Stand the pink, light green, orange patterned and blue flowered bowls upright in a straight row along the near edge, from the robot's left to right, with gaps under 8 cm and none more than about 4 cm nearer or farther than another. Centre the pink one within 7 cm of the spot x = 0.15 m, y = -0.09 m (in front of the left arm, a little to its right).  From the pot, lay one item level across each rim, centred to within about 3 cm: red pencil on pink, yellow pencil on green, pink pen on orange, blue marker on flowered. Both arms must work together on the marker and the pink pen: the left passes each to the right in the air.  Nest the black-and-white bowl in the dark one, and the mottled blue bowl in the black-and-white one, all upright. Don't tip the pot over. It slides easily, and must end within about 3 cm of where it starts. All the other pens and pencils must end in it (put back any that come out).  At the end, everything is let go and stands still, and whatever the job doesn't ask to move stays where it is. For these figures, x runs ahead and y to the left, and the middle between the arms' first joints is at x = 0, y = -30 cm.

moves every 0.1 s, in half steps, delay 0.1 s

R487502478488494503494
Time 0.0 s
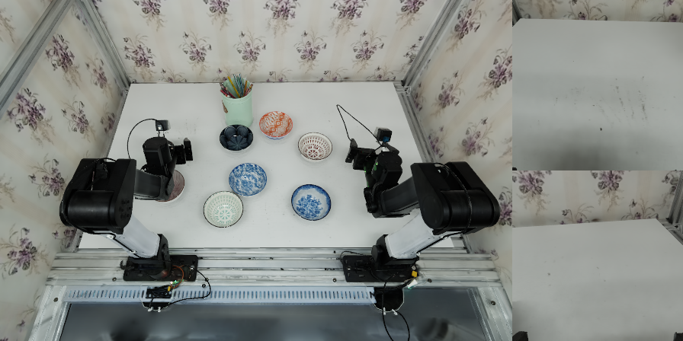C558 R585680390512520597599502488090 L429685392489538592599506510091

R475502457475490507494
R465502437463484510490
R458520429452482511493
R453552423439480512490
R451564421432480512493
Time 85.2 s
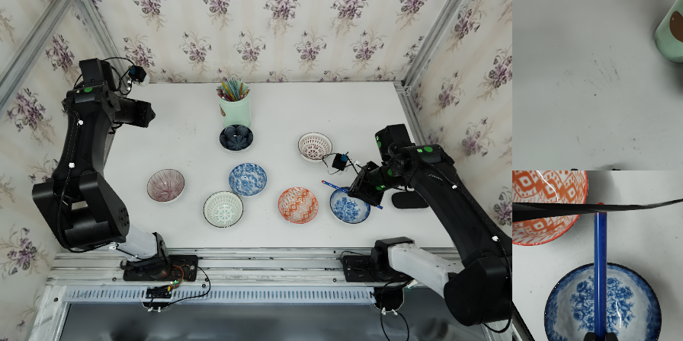C558 R561678337467593518548500588005 L423650388516578560596501473018

R517520488496508495496
R514514491496506495496
R512514491496506495496
R510512490496504495496
R510512490496504495496
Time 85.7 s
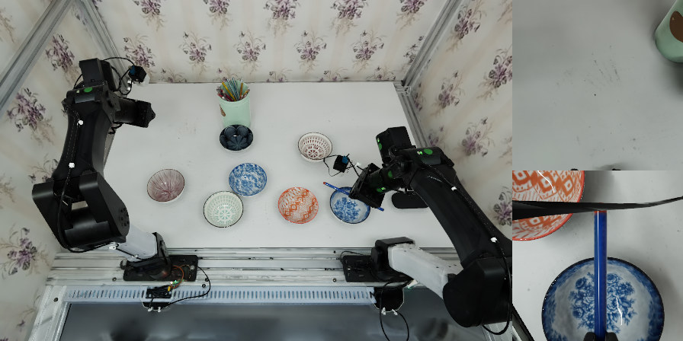C558 R562680337468593518550500587005 L423650388516578560596501473018

R510512490496504495496
R509510492498504496496
R505506494
R504502495
hold
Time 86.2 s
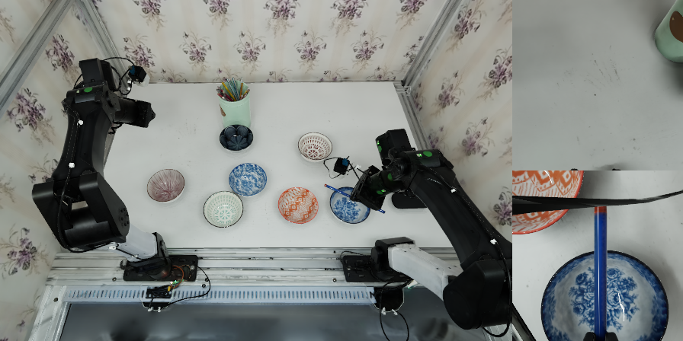C558 R563681336470594518551500586005 L423650388516578560596501473018

hold
hold
hold
R498520499500500503496
R498536499
R499536502502500504496
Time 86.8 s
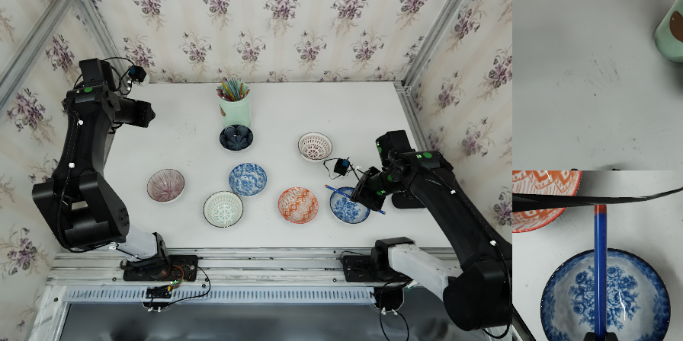C558 R564683335471594517551501586005 L423650388516578560596501473018

R496526509506498505496
R494518515508498506496
R492518514508498506496
R492514511508496506496
R492512511506496505496
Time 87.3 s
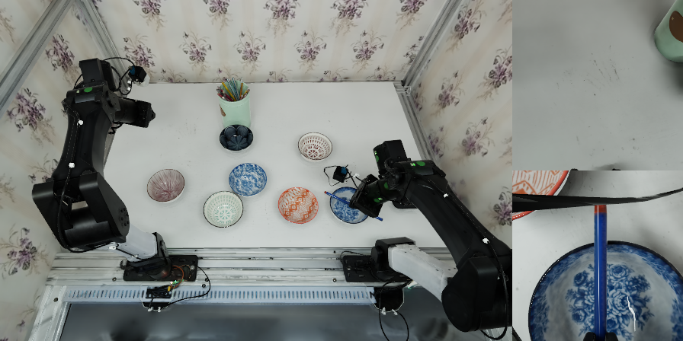C558 R565690334471594517553501585005 L423650388516578560596501473018

R492510511506496505496
R492512511506496505496
R493512510504496505496
R494514505
R496512502
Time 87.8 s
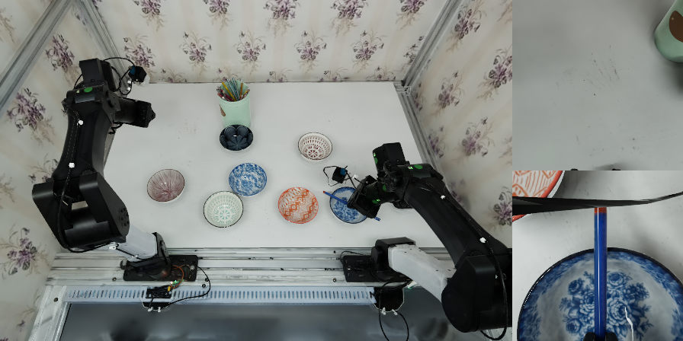C558 R564692335469593519553500585005 L423650388516578560596501473018

R496510502
R495510504502496501519
R496510502502496501519
R496508502502496501515
R495498506
R495494506504496501500
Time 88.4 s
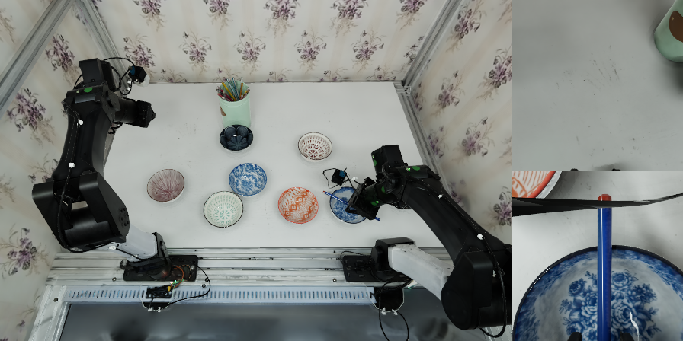C558 R564694335469593518553501585023 L423650388516578560596501473018

R496494505
R498496503
R499496502
R499496502
R499496502
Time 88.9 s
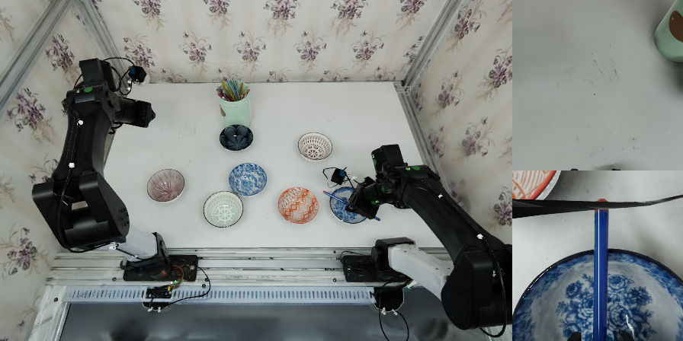C558 R564694335469593519552500585023 L423650388516578560596501473018

R499496502
R499496502
R499496502
R499496502
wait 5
R508478493
R516456489
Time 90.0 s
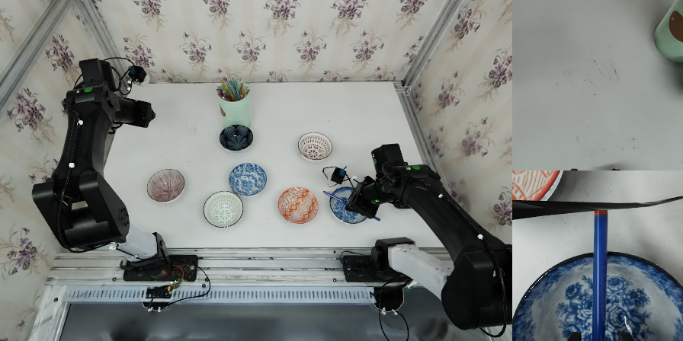C558 R564693336469593519551500586023 L423650388516578560596501473018

R517426490
R517410490
R496438512502490497500
R479470532505482494500
R469500545506480492500
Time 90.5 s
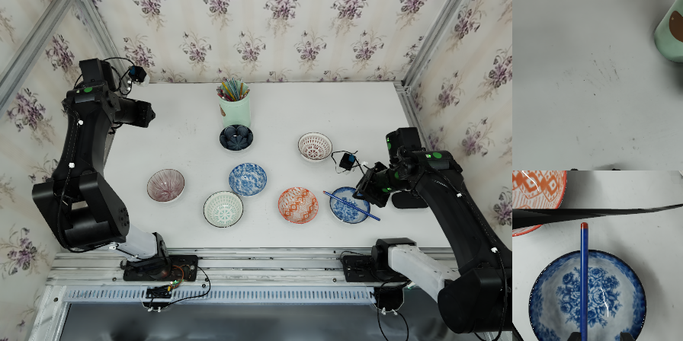C558 R565677339468592525551495586023 L423650388516578560596501473018

R470512565511480488505
R471508586522482487505
R470502595528482486500
R468502601530482487500
R471504600530482487500
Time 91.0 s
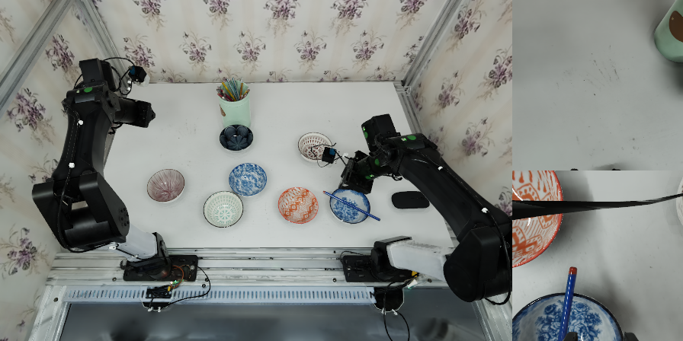C558 R557680349469593522537490593027 L423650388516578560596501473018

R474504593530484487500
R481500576526486489500
R486498566524488491505
R489498559520490493505
R489500552519492491500
